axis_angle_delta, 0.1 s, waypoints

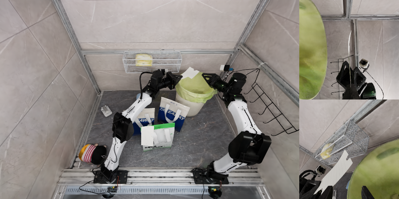R 488 -282 400, 82 57 -6, 36 -59 -72, 40. L 492 -130 391, 43 -90 4, -1 4 100, 0. Camera -122 62 887, 65 1 -76, 0 -100 -1

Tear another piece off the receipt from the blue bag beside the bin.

right position: -0.5 2.7 0.5; rotation: 0.89 0.39 -0.25 28.5; gripper: 4.2
left position: -0.1 0.0 0.2; rotation: -0.45 0.27 0.85 0.8; gripper: 0.0
